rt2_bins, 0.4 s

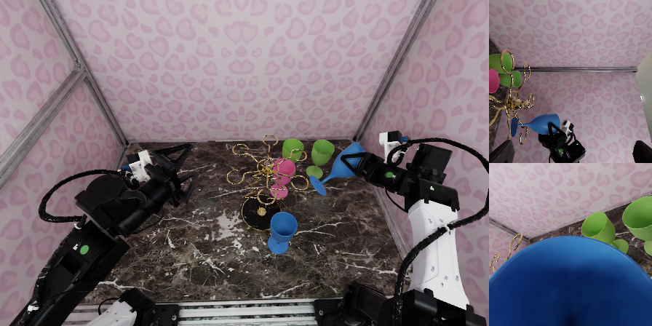R 328 -310 328, 77 51 -39, 17 -74 -65, 79. L 248 126 438, 79 -61 -1, 1 -1 100, 93. Camera -102 16 858, 64 -2 -77, -3 -100 0

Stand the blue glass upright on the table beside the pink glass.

0 129 147 86 89 120 133 78 128 128 128 128 128 128 1
